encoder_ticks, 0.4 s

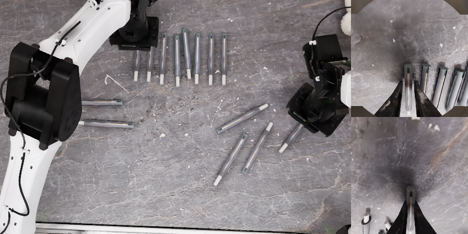R joints 7 100 52 -40 2 48, 284 -276 13, 4 -3 -100, -66 -75 0, 13. L joints -25 146 126 -63 -3 -22, 474 92 14, 13 0 -99, -6 -100 -1, 24. Camera 6 13 838, 33 -1 -94, -2 -100 0
2131,3183,2642,1587,2075,2598,13,1762,3712,3478,1330,2011,1803,24

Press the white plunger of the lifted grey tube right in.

2135,3161,2666,1543,2075,2602,0,1759,3689,3656,1157,2009,1791,25
